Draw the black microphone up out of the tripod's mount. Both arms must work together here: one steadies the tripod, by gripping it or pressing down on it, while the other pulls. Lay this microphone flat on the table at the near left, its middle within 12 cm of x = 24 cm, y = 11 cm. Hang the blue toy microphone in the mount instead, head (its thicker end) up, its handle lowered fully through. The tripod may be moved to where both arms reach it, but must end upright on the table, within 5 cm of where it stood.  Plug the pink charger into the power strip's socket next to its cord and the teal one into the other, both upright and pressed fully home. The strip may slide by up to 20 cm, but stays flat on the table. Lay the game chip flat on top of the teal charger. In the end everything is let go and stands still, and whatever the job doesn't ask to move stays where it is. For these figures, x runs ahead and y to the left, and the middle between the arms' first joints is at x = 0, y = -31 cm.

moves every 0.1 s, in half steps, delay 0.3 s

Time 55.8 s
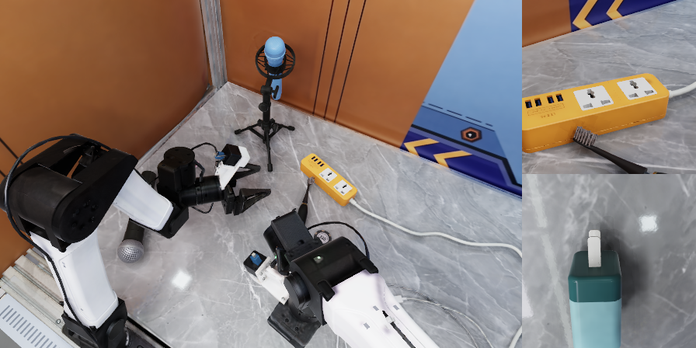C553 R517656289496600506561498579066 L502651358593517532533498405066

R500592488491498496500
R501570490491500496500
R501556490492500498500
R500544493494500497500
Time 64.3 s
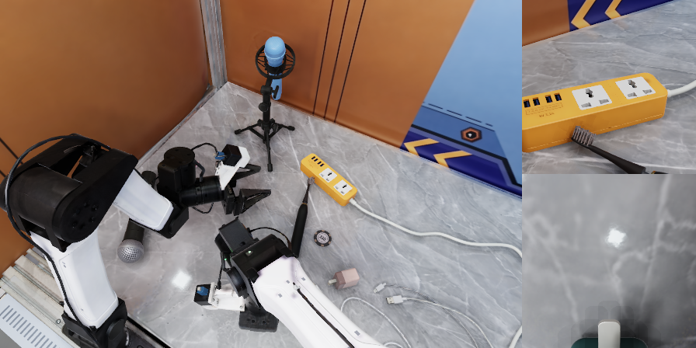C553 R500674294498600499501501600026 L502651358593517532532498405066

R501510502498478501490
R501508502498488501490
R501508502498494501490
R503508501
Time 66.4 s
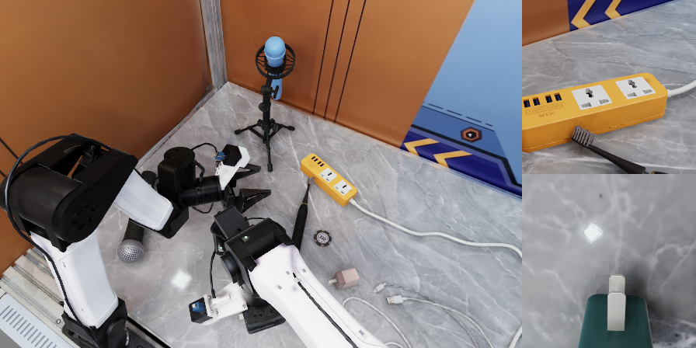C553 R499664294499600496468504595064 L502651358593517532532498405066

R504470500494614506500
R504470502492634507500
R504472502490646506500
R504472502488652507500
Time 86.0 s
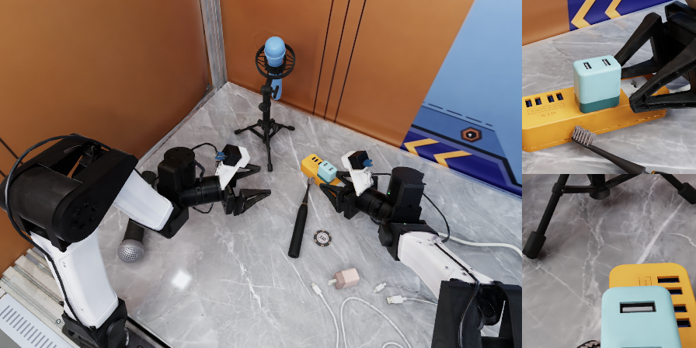C553 R542662368436531571576505565054 L502651358593517532532498405066

R510532457416536530500
R505534453404544534500
R501510453412546532500
R502488455422546529500
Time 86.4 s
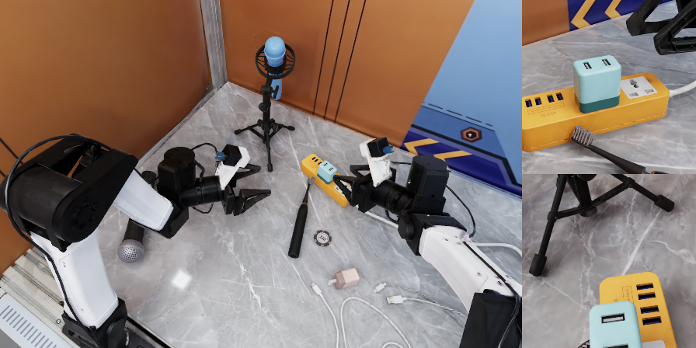C553 R547655364440538570580519558054 L502651358593517532532498405066

R507486445422550524496
R511484436420554521500
R511480422416558519500
R508480410414560515500
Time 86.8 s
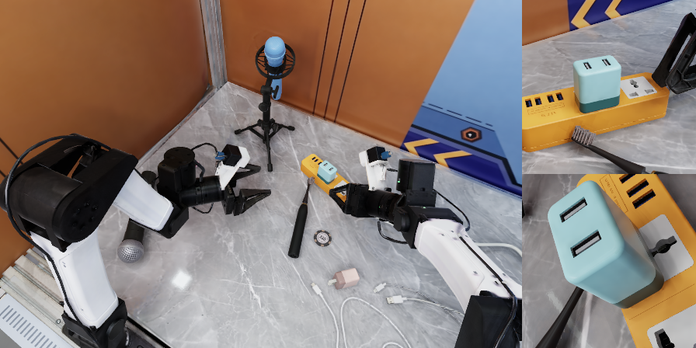C553 R546664358445559559582551525054 L502651358593517532532498405066

R511474395411566510500
R514466384408568505500
R515456371408572497500
R519448362408574493500
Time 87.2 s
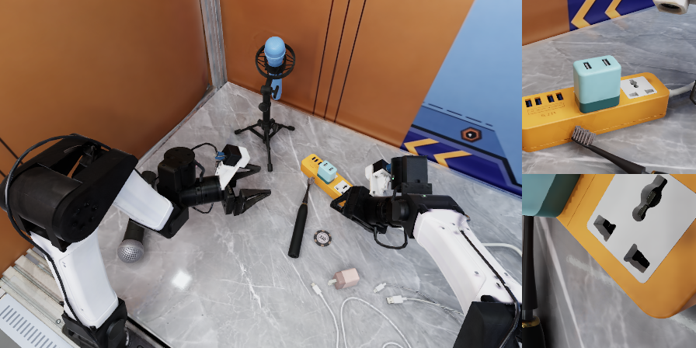C553 R546668348452577543578560480051 L502651358593517532532498405066

R520442355411574487500
R522434354416574482500
R522430370428566479500
R520426382440560479500
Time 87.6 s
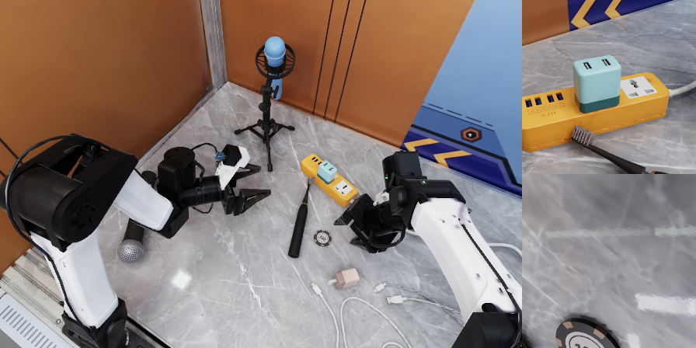C553 R546666333462590519563541434051 L502651358593517532532498405066

R517434414456548484500
R514440436471538486500
R513450458482526489500
R511458466491516492500
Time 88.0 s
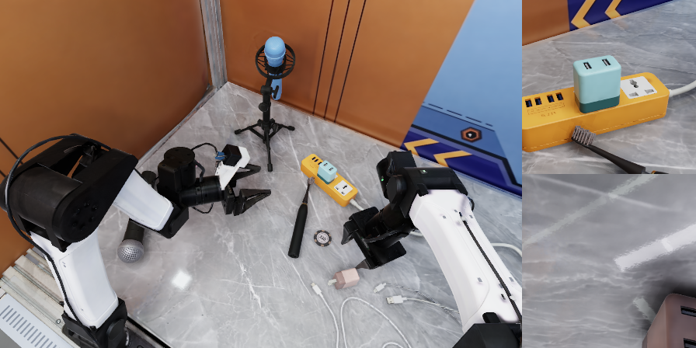C553 R546661317471596496539508408051 L502651358593517532532498405066

R510460473493508492500
R509462476496504493500
R509462476497502495500
R509466476497502495500
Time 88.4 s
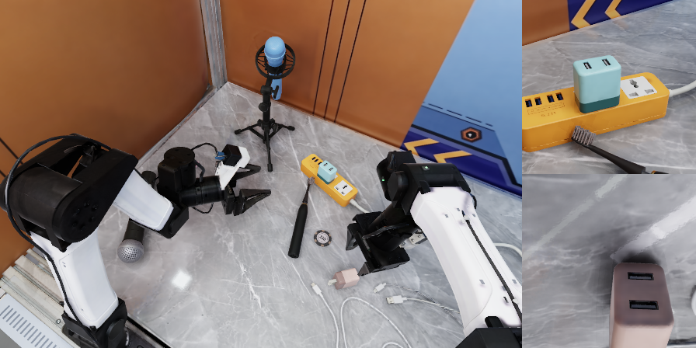C553 R547659315472596493530501405051 L502651358593517532532498405066

R509468479
R506476483
R505490488
R502506492
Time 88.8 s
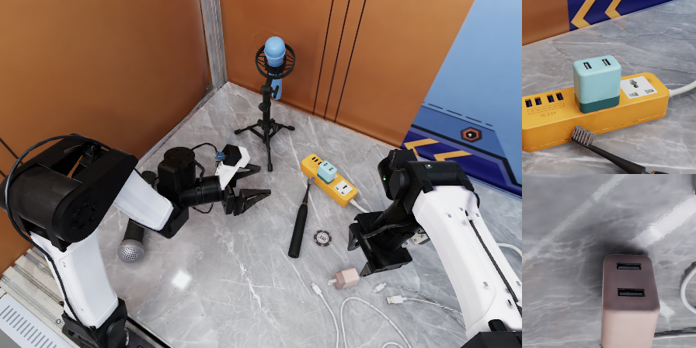C553 R547656313474596493529501404051 L502651358593517532532498405066

R501512497
R500510500
R499506503
R499506503
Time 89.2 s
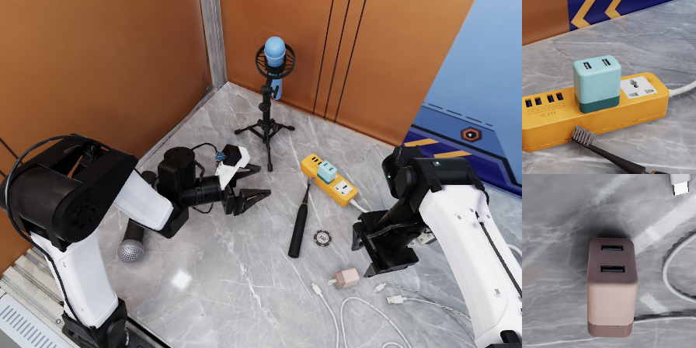C553 R548653312475596492529500404051 L502651358593517532532498405066

R499506503
R499506503
R499506503
R499506503
R499506503
R499506503
R499506503
R499506503
R499506503
R501506502
R500506500
R500504500
hold
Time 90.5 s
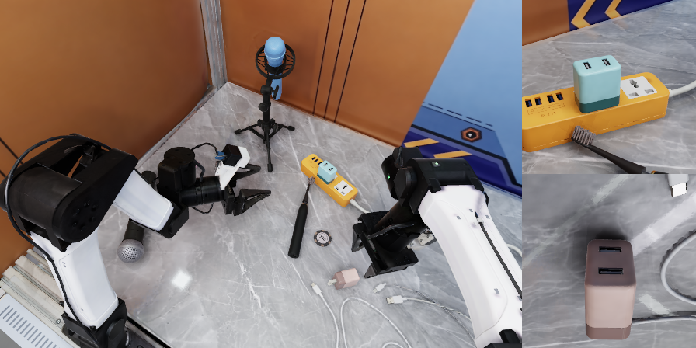C553 R548654312475596492529500404051 L502651358593517532532498405066

hold
hold
hold
hold
R500516507504502500500
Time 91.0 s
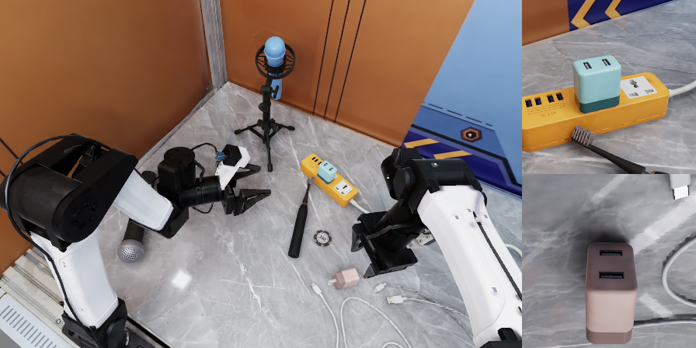C553 R548654312475596492529500404051 L502651358593517532532498405066

R499534514507504500500
R498546513507506500500
R497542515509506499500
R496534516509506499500
R494528513509504499500
R492526509509504499500
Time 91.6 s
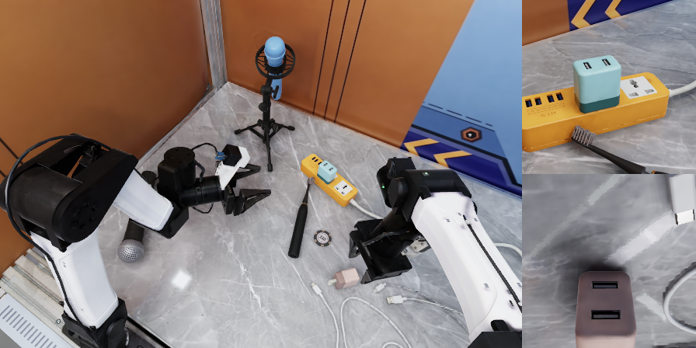C553 R548663311475596490527498404051 L502651358593517532532498405066

R487526505507502500500
R485522506507502500500
R484518509507500500500
R487518505
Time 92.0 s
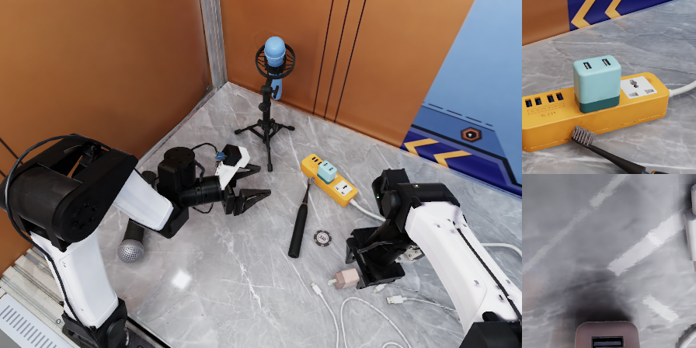C553 R548669311475596491526498403051 L502651358593517532532498405066

R487518498503500501500
R492512498
R494502501
R495496503
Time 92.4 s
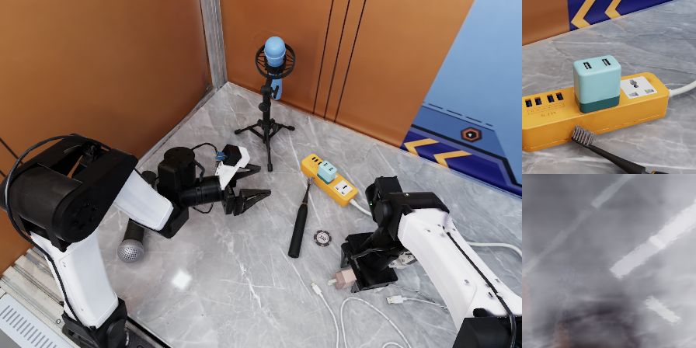C553 R546675311475596492526498403051 L502651358593517532532498405066

R496496500
R496496500
R495496499
R496496500502502499460
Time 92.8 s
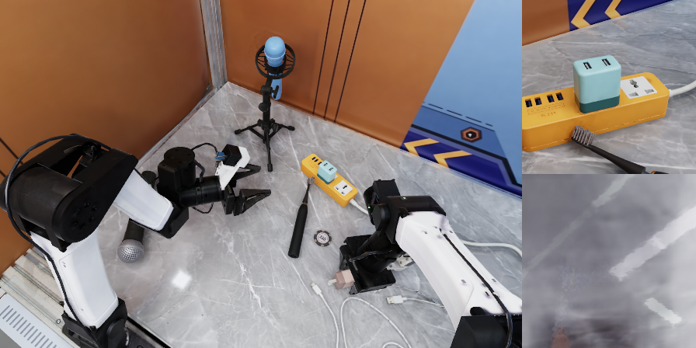C553 R546675311475596492526499403051 L502651358593517532532498405066

R497496499502500499460
R498492501502500499468
R499492503503500501474
R499492503503500501474
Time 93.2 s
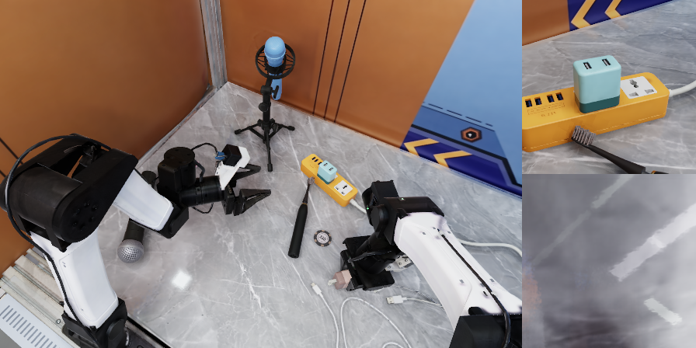C553 R545676311475596492525499403029 L502651358593517532532498405066

R499492503503500501474
R499492503
R499492503
R501492502
R501492502
R501492502
R501494502
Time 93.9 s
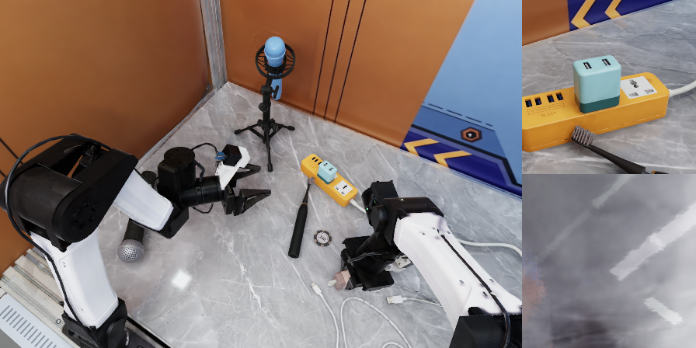C553 R545676310475596492525499403026 L502651358593517532532498405066

R501494502
R501496502
hold
hold
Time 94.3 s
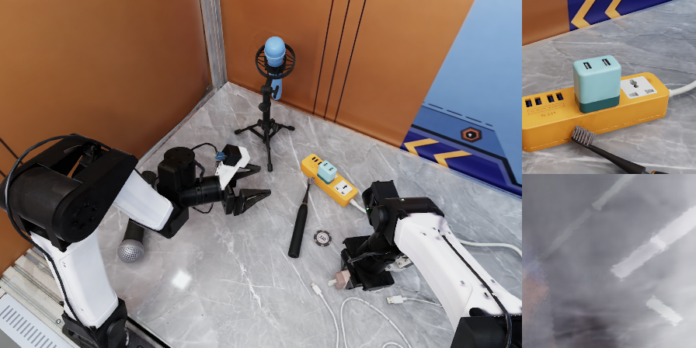C553 R545676311475596493525499403026 L502651358593517532532498405066

hold
R500472493496500500490
R500446484491500501490
R498420504502496503490
R494404526515492505490
R492424562537478511490
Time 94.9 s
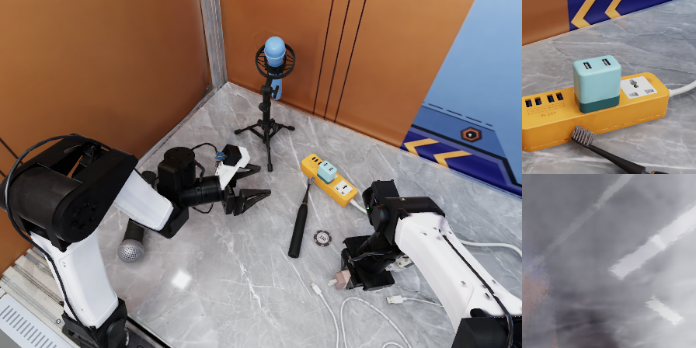C553 R545674310475596492525499403026 L502651358593517532532498405066

R489452592553464516490
R489480613568448518490
R489490633582436517490
R496488641592430511490
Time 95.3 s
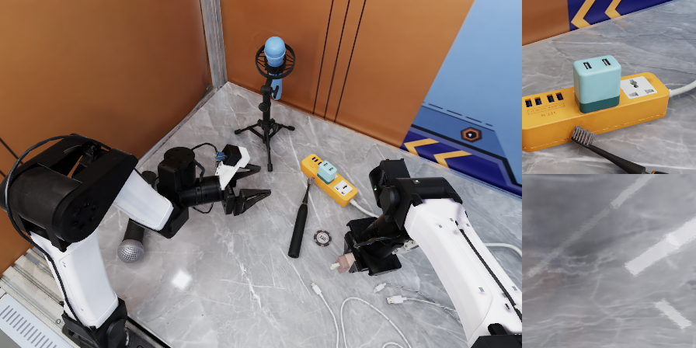C553 R544662316473596501530509405026 L502651358593517532532498405066

R498490637595426505490
R500488627597426497490
R500480625602424492490
R503478614602426485490
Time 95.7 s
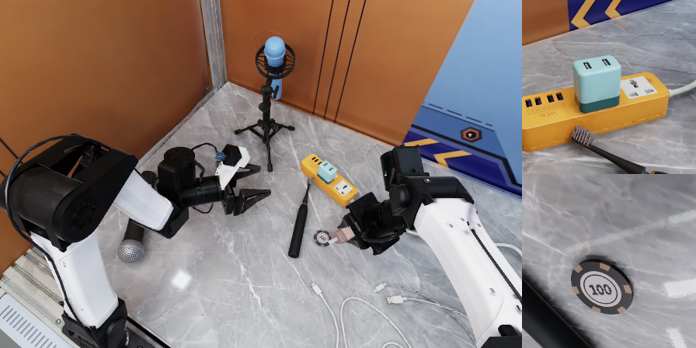C553 R543658332463589526551543426026 L502651358593517532532498405066

R506474607604430479490
R508480594601434474490
R507480584599438471490
R508478574598442466490
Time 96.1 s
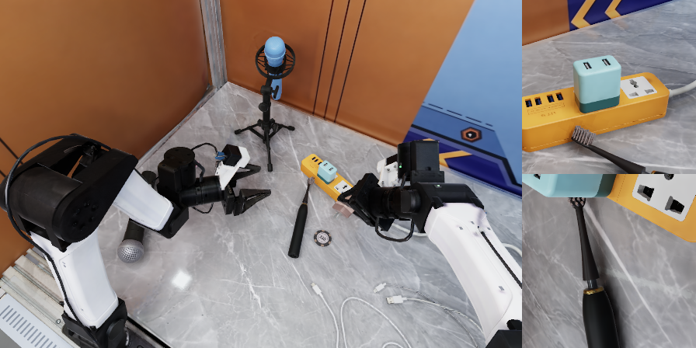C553 R545652347453573550571565472026 L502651358593517532532498405066

R509474567599446464490
R512470557601448458490
R514470552603452454490
R514484540592458459490
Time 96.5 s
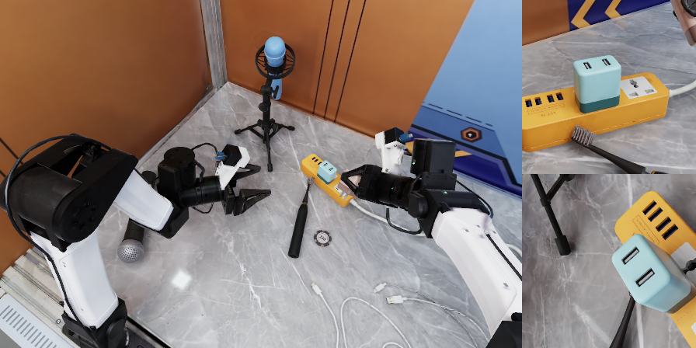C553 R547645359445552565581553526026 L502651358593517532532498405066

R515498533580464463490
R510536525559472470490
R507570517544480477490
R503592510524486486490
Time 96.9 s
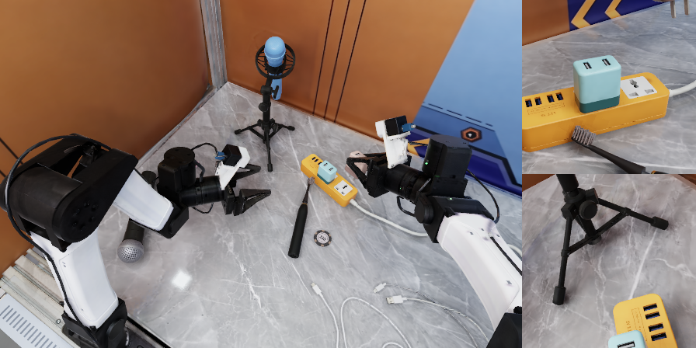C553 R549638364441535572580523555026 L502651358593517532532498405066

R502602503509490492490
R503574505507494496490
R505546504508494498490
R505530504509496499490
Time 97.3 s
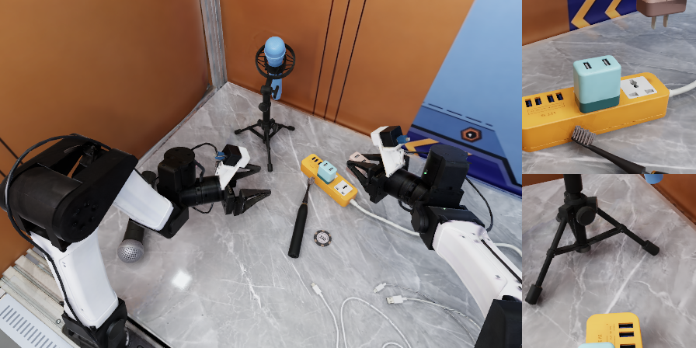C553 R550644366438529573577505564026 L502651358593517532532498405066

R503528505509496499490
R505530504506496499490
R505530504506496499490
R504530502
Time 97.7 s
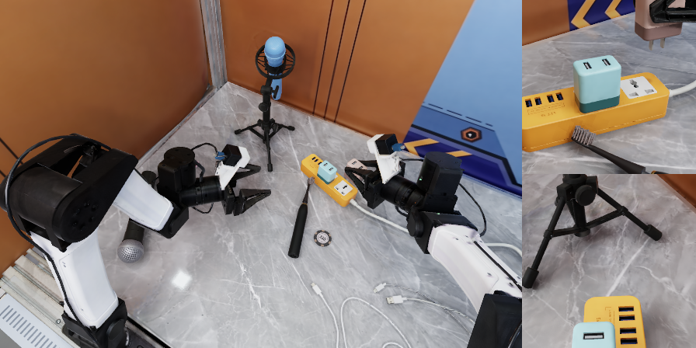C553 R550648366438529573577504564026 L502651358593517532532498405066

R503522501
R500508500
hold
R498494501
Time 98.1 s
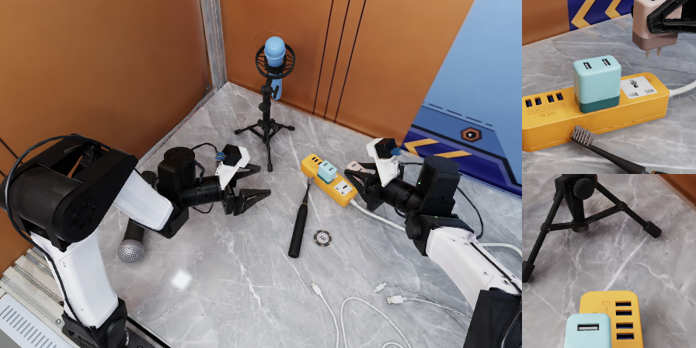C553 R551651367437528572576502565026 L502651358593517532532498405066

hold
hold
hold
R489512502
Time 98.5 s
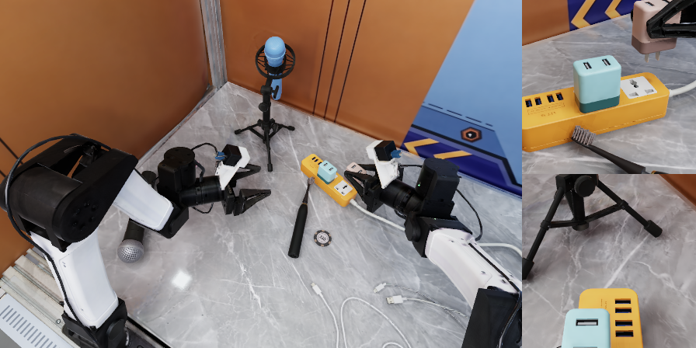C553 R551652367437527572575501566026 L502651358593517532532498405066

R480522505499502503490
R473532506
R469542506498506504490
R474536503495506503490
R484522505497506502490
R497506506498506501490
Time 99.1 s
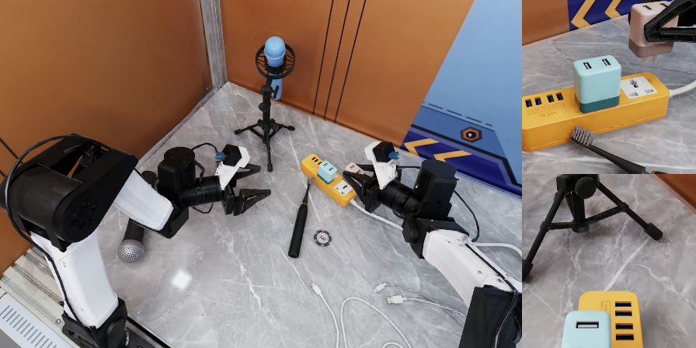C553 R549653367436526573575500566026 L502651358593517532532498405066

R504502507498506501490
R503504505498506501490
R503504505497506502490
R503504505
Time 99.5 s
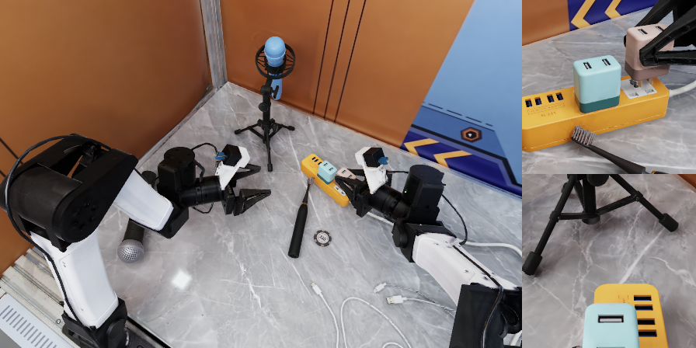C553 R546657367436526572575501566026 L502651358593517532532498405066

R499504503
R498504501
hold
R497502499
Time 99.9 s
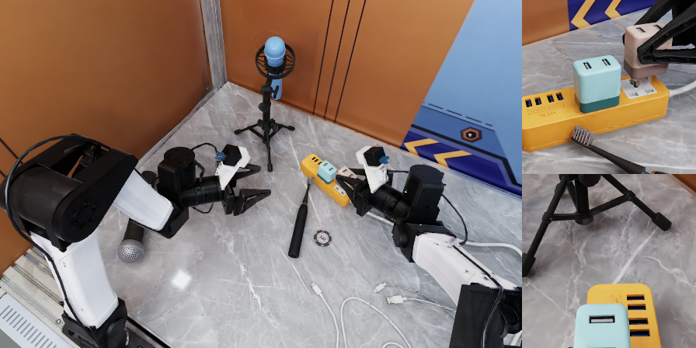C553 R547657367438526574577502564026 L502651358593517532532498405066

R497502499
hold
hold
hold
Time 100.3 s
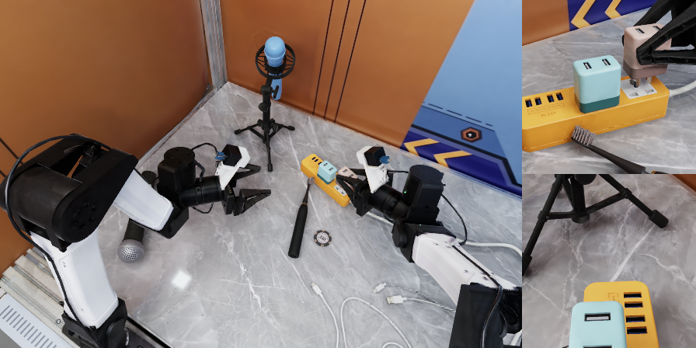C553 R547657367438527574577502564026 L502651358593517532532498405066

hold
R497498499
R495498499
R495500499
R496500500
R500504500
R502510499
R502514499
R503518501
R502518499
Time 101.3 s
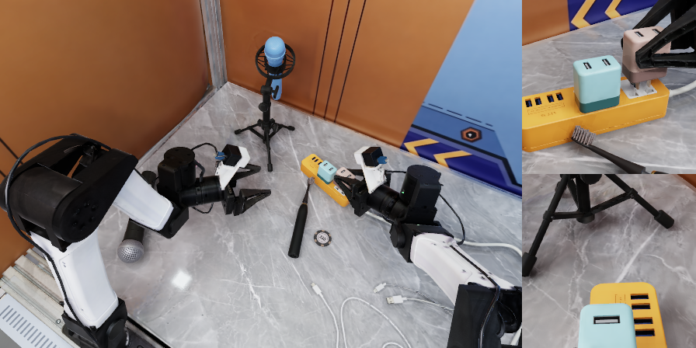C553 R546658367438527573577503564026 L502651358593517532532498405066

R502518499
R502512499
R502508499
R502504499
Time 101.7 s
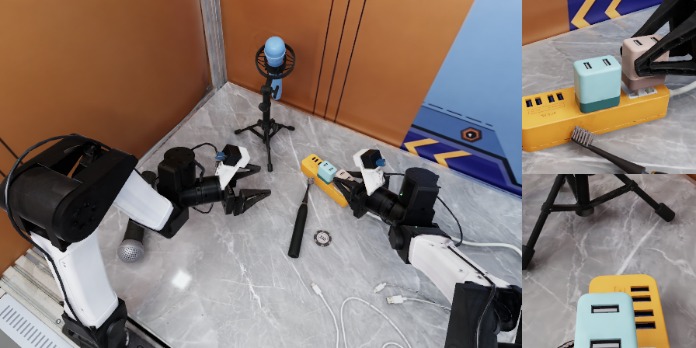C553 R546660367438527573577503564026 L502651358593517532532498405066

hold
hold
R502504499
hold
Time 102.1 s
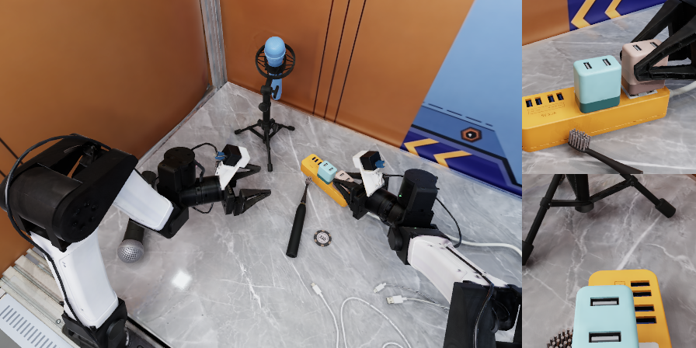C553 R546661367438527573577503564026 L502651358593517532532498405066

hold
hold
hold
hold
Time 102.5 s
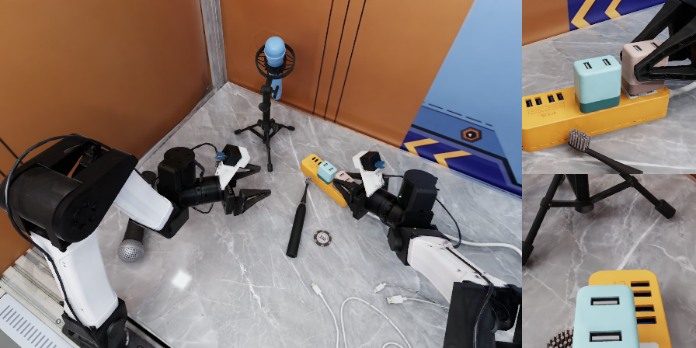C553 R546661367438527574577502564026 L502651358593517532532498405066

R503566485481502499490
R503630468462504501490
R504676447445506502490
R505726425425508502490
R505762400409510502490
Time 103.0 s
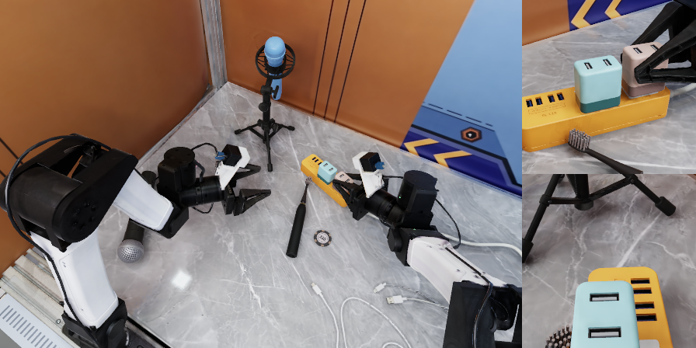C553 R546662367438526574577502564026 L502651358593517532532498405066

R506798379393510502490
R506812363384512500490
R505832349375512500490
R506828351378512501490
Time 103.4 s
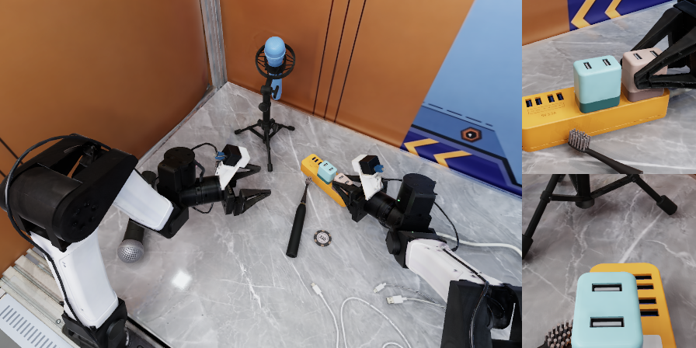C553 R546663367437525574576501565026 L502651358593517532532498405066

R506826351378512501490
R506826351378512501490
R506826351378512501490
R506760390403510500490
R504696431429508502490
R504628459453506502490
R501562486477502500490
R500530493487502501490
R499496503498500501490
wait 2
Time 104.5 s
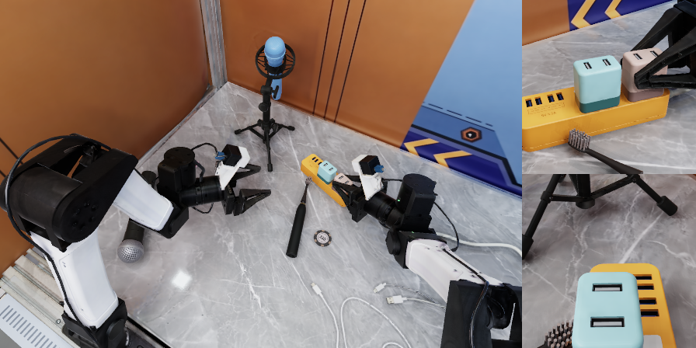C553 R546663367437525574576501565026 L502651358593517532532498405066

R501502502496502500529
R501502502496502500529
R501502502496500500525
hold
R499496503
R499494503
R498496501
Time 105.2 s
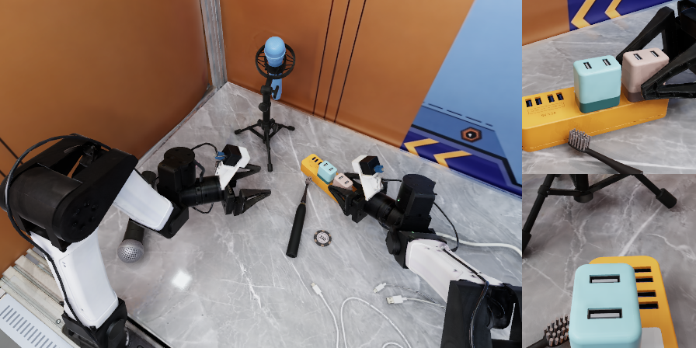C553 R546664367438527574577503564054 L502651358593517532532498405066

R500498500
hold
hold
hold
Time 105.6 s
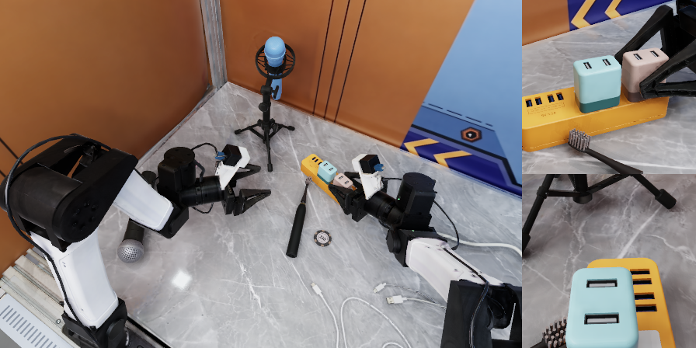C553 R546663368438527573577503564054 L502651358593517532532498405066

R509478483 L515524503487500517500
R519458468498498501500 L530548508471500533500
R535430452497500499500 L548544511470504545500
R551386448503504498500 L557532511477506548500
R541352446508516493500 L554526497482510552500
R522348441507524489500 L549532485484514556500
R495376427499534487500 L542534469485520562500
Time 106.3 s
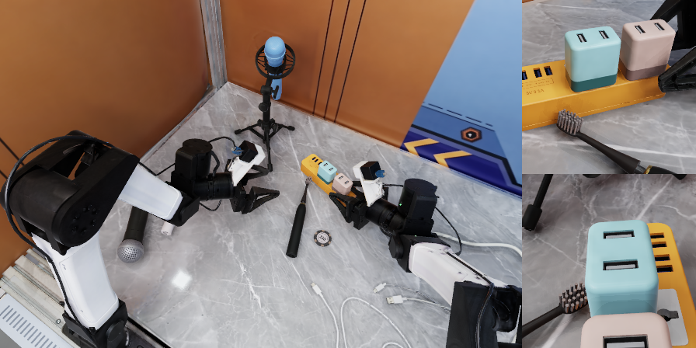C553 R549664361438532572577508563054 L510655361590534526530492405066

R475404420493538488500 L536536458487524565500
R471432399489546488500 L526544441487528570500
R482442381487552489500 L513556426486532575500
R501452358490556490500 L499558410488538579500
